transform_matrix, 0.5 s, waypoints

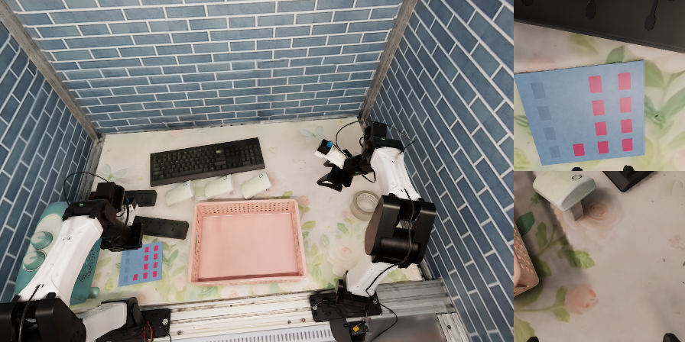R 361 -297 161, 33 58 -75, 87 -50 0, 73. L 199 297 106, 5 -4 -100, -1 -100 4, 24. Camera -119 -46 904, 57 -4 -82, -9 -100 -1
right matrix: 0.373 0.868 0.329 0.361 0.646 -0.497 0.579 -0.297 0.666 -0.003 -0.746 0.161; gripper: 0.073
left matrix: 0.998 -0.014 0.053 0.199 -0.012 -0.999 -0.039 0.297 0.053 0.038 -0.998 0.106; gripper: 0.024

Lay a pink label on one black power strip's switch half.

right matrix: 0.374 0.867 0.328 0.361 0.645 -0.498 0.580 -0.297 0.666 -0.006 -0.746 0.160
left matrix: 1.000 0.003 -0.007 0.186 0.002 -1.000 -0.002 0.303 -0.007 0.002 -1.000 0.099
